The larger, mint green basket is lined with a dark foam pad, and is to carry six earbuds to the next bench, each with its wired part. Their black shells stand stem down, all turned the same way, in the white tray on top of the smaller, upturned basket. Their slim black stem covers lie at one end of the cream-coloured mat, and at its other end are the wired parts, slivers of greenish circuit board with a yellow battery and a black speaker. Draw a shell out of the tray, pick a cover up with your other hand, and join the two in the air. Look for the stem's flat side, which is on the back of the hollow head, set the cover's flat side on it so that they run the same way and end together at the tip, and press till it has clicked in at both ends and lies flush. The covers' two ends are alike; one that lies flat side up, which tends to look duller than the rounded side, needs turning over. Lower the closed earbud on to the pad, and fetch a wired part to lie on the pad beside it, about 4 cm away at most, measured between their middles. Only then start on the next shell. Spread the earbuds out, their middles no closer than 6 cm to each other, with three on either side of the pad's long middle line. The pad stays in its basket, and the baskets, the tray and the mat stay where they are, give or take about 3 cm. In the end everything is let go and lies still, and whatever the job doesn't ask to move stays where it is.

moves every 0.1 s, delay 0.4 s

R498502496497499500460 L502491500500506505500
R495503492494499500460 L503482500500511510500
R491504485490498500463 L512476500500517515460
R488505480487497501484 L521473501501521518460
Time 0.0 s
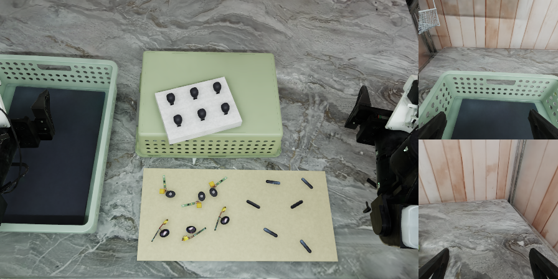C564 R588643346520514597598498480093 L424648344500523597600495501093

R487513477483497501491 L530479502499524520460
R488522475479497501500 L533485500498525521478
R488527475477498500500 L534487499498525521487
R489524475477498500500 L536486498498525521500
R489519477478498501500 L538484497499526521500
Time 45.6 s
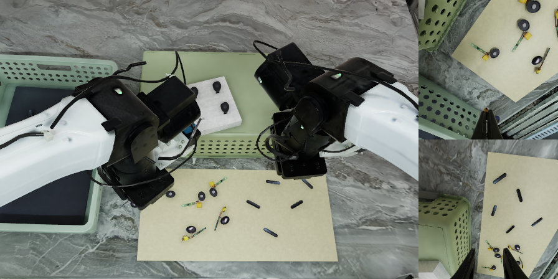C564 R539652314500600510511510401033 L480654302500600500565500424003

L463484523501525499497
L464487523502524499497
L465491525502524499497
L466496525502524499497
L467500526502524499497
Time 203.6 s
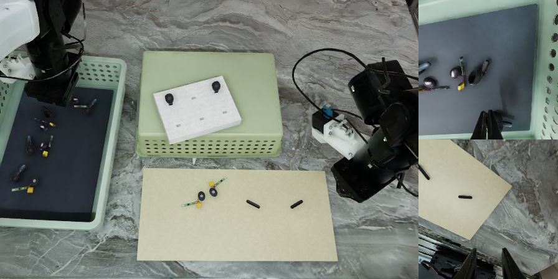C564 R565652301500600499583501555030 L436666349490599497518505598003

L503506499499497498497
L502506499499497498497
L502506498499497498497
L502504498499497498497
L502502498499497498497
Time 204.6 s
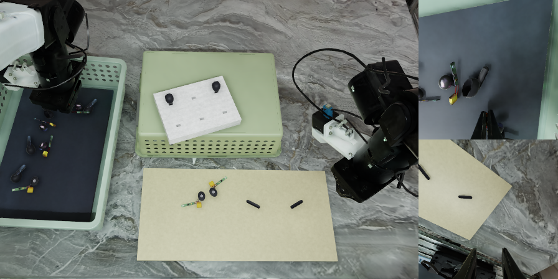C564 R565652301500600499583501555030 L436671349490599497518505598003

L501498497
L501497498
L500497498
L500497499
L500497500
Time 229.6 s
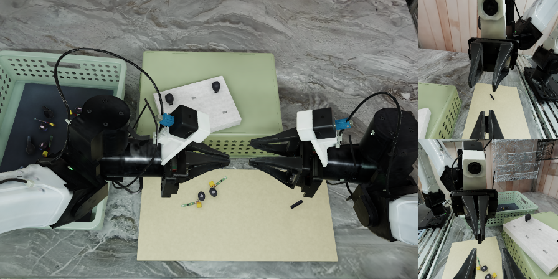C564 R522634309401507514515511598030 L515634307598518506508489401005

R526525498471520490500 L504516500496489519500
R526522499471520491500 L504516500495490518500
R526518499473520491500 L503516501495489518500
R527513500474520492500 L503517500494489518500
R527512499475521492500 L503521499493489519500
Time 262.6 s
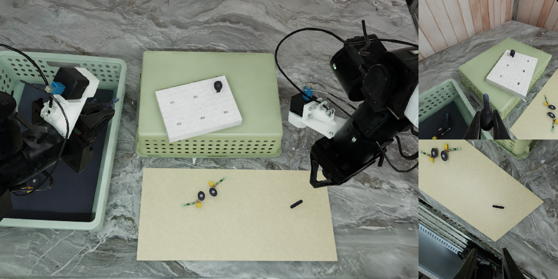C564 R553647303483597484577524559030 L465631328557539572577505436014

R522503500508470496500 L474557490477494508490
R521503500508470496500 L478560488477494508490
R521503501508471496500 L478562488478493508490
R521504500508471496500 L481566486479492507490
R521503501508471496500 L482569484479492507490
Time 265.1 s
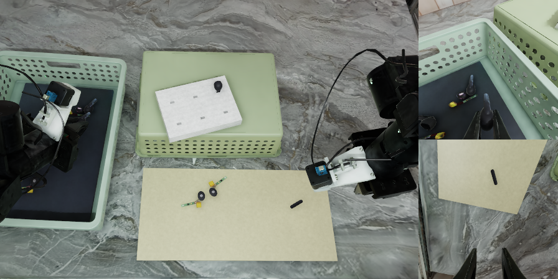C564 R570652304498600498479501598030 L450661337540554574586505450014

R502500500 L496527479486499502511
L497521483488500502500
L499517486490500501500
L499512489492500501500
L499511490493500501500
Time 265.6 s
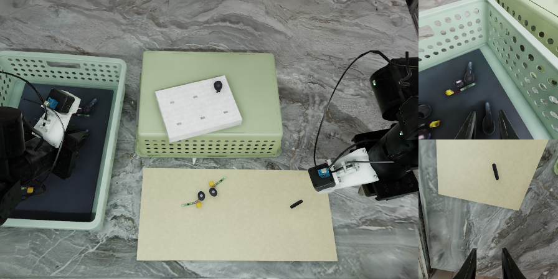C564 R572652303500600499479501598030 L448667334538560571587503451025

L499511490493500501500
L500511491493500501500
L500510491493500500500
L500510492494500500500
L499510492494500500500
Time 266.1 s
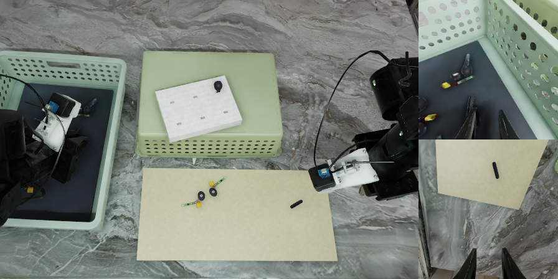C564 R572652303501600500479501598030 L448668333537562569587502451025

L499510492494500500500
L499510492494500500500
L499510492494499501500
L499510493495499501500
L498509493495499501500
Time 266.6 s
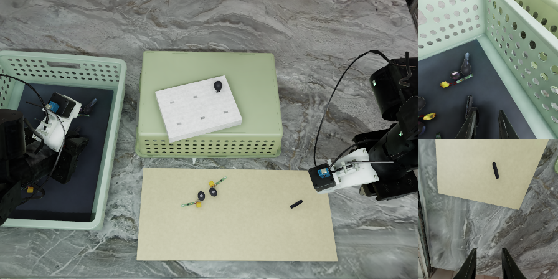C564 R572652303501600500479501598030 L448669332537563568587501451025

L498509493495499501500
L499504496497500500500
L501499499499500500500
L501482500
L500465501501500500500
L505446500500501501508
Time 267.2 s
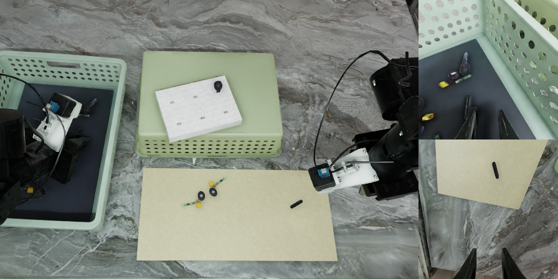C564 R572652303501600500479501598030 L448669332538563568587501451025

L512429505503503502508
L523435503500507506505
L532454494494511510500
L537476486489513514500
L537485483487513516500
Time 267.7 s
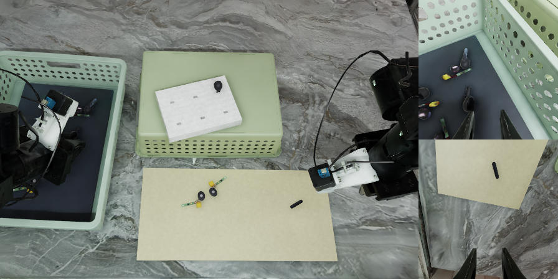C564 R572652303501600500479501598030 L448659330536568564587500451033

L537488485488513517500
L537486487489513516500
L537488489491512514500
L538490489493511513500
L538497489494509510500
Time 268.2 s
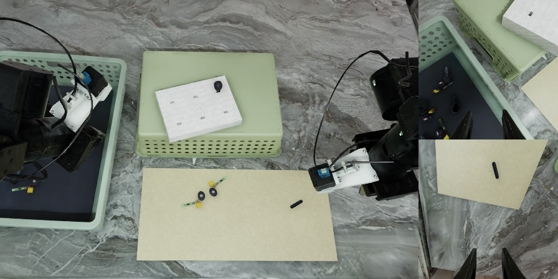C564 R572652303501600500479501598030 L461649325534581547578503437033

L540501490495508508500
L539503492496506506500
L541506494497505506500
L542509495498505505500
L542511496498505504500
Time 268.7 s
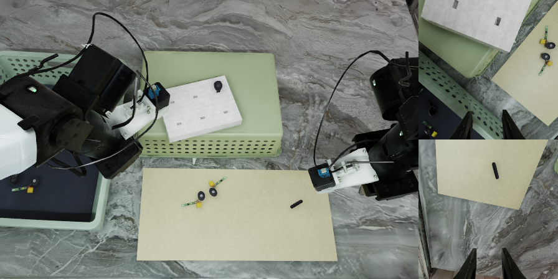C564 R572652303501600500479501598030 L476650317522594524563505422033

L542513496497505504500
L543514496497505503500
L542514496497505503500
L532507498
L528505499499502500500
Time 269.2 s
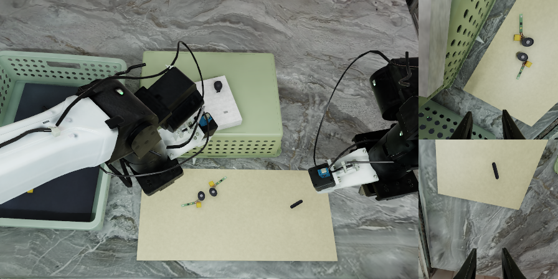C564 R572652303501600500479501598030 L489658310510599511553504415033

L526503500500502499500
L529505500500502499500
L527506498499502499500
L522502500
L518501502501500497500
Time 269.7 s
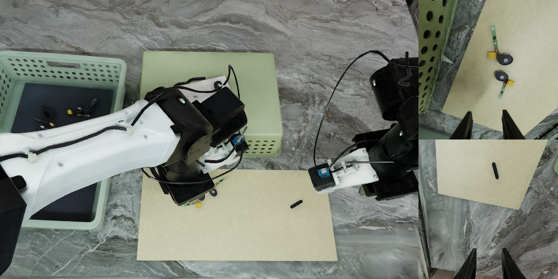C564 R572652303501600500479501598030 L499666307501600502546501411033

L516501503502500496500
L516503503502500496500
L517505503501500496500
L518505503501501496500
L519505504502501495500
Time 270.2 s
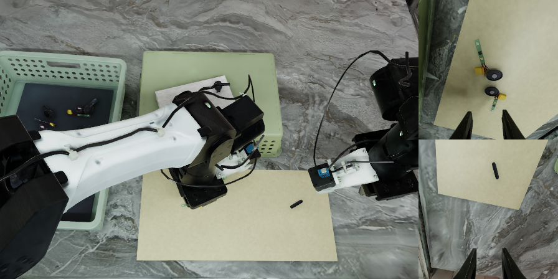C564 R572652303501600500479501598030 L503670305498600499543500410033

L519502504502501495500
L518499505503501494500
L518497506503500494500
L518496506503500494500
L518496506504500494500
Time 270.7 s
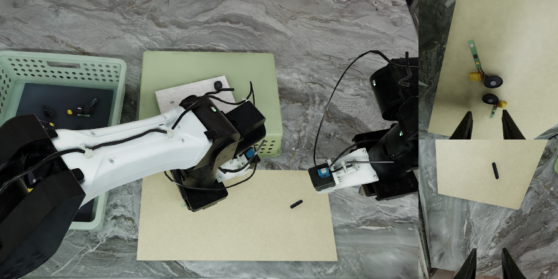C564 R572652303501600500479501598030 L503673305495600497543500410033

L517496505503500494500
L515497504503500495500
L511498504502500496500
L507499502501499497500
L503500501
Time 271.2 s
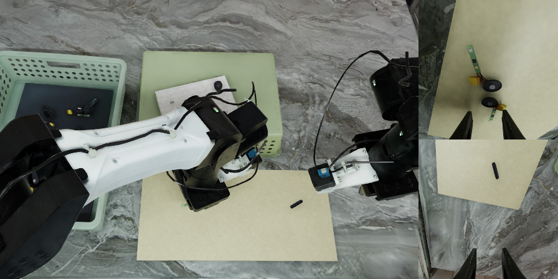C564 R572652303501600500479501598030 L505673305496600498542500409033

hold
hold
hold
hold
hold
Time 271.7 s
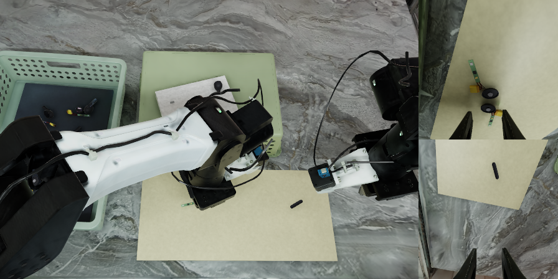C564 R572652303501600500479501598030 L507672306499600500542500409033

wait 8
L499504499
L499508499
L499512499
L498515499
L498513499
L499509499
L500505500
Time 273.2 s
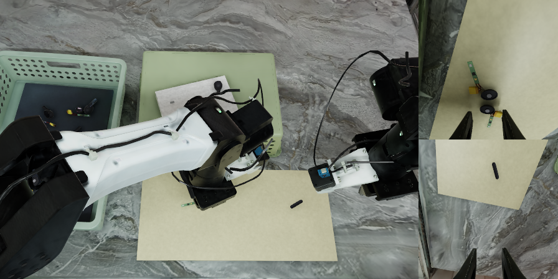C564 R572652303501600500479501598030 L508673306500600500543500410033

L500504500
L499503499500500501475
L499503499500500501475
L499502498499500501487
L498502498499500501493
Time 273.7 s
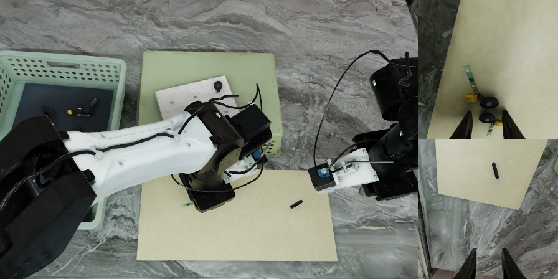C564 R572652303501600500479501598030 L507675306500600500543500410033

L498502498499500501493
L499502498499500501493
L498484498
L498466499
L493446503501497499490
L491428509503494497490
L482419514505489495490
L475415518506485494490
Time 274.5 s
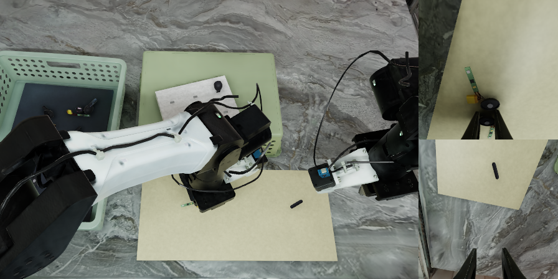C564 R572652303501600500479501598030 L507675306499600499543500410016

L465420522507483494490
L460426522506482495490
L459439521506484496490
L459449521506485496490
L462458519506487496490
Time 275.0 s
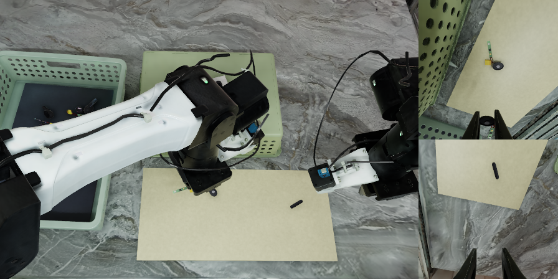C564 R572652303501600500479501598030 L501653310502600501553500415016

L461466520507488496490
L460471522508489495490
L460475522508490496490
L459484522507491496490
L461490523508492496490
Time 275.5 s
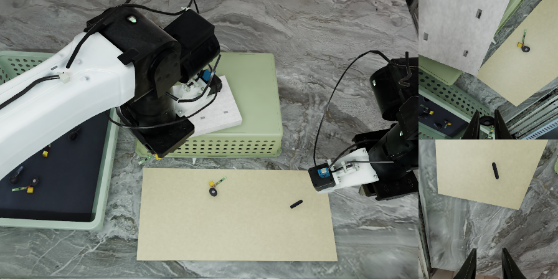C564 R572652303501600500479501598030 L486640318503600504569501428016

L463494523508493496490
L466497524509494495490
L468499526510494495490
L470501526511494495490
L471504527511494495490
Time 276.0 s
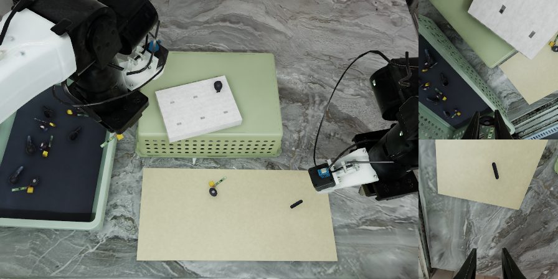C564 R572652303501600500479501598030 L468640325503600506581501441016

L473507527512494495490
L474508527512494495490
L475509528512494495490
L475509530513494495490
L475510531513494495490
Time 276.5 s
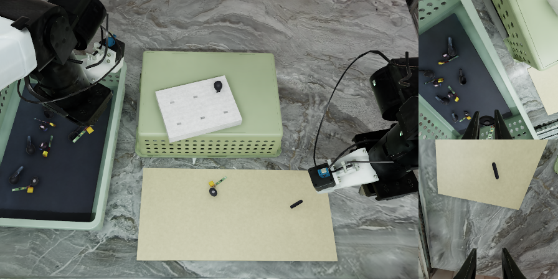C564 R572652303501600500479501598030 L456648331504600508587500451016

L478514529512494496490
L482515527511495497490
L486515524509497498490
L489511522509498498490
L493503520509499498490
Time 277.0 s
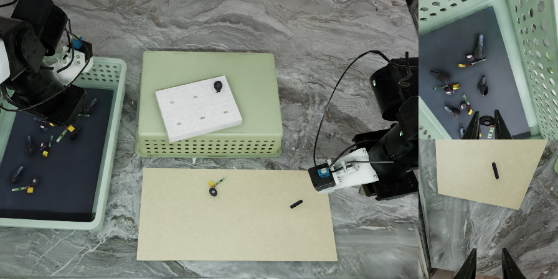C564 R572652303501600500479501598030 L444657337506599513593499462016

L496498517508500499490
L499495514507501499490
L499496512506501499490
L499499510505501499490
L499502510505501499490
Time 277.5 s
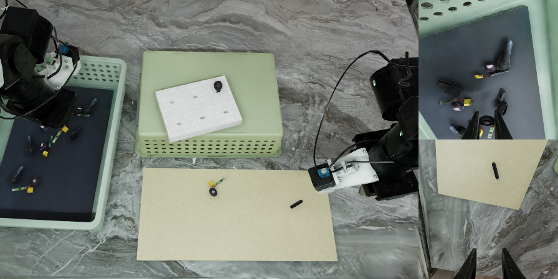C564 R572652303501600500479501598030 L439666340507598517595499468016

L498503509505501500490
L498500510505501500490
L498498511506501500490
L498498512506501500490
L498501511506501500490
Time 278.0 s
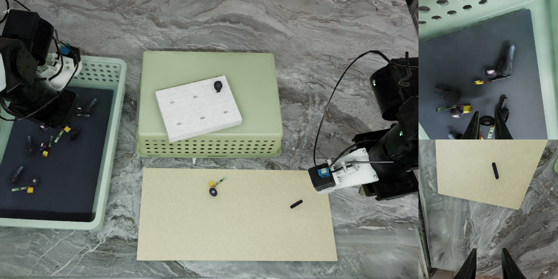C564 R572652303501600500479501598030 L439668341508598518595498468016

L498501510505501500490
L498498510505501500490
L498495510505501500490
L498493511505501500490
L498492510505501500490
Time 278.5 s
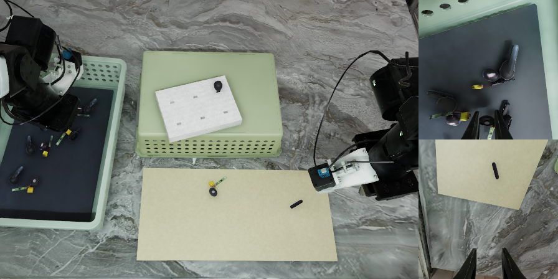C564 R572652303501600500479501598030 L439671341508598518595499468016

L498493510505501500490
L498492510505501500490
L498492509505501500490
L498493507504501500490
L499493505503501500490
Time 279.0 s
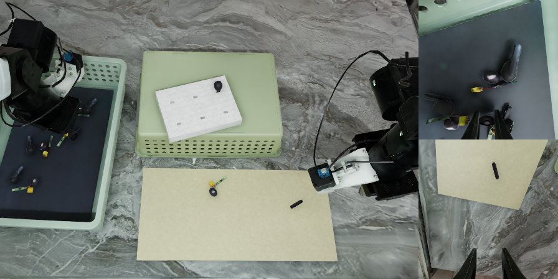C564 R572652303501600500479501598030 L439672341508598518595499468016

L500494504
L500494503
L500494503
L500494503
L500495503
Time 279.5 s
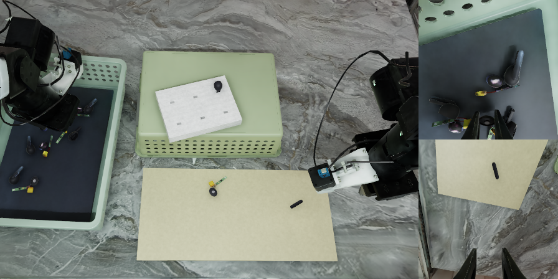C564 R572652303501600500479501598030 L439672343508598521594499467016

L500496502
L500497502
L501498502
L500498502
L500499501
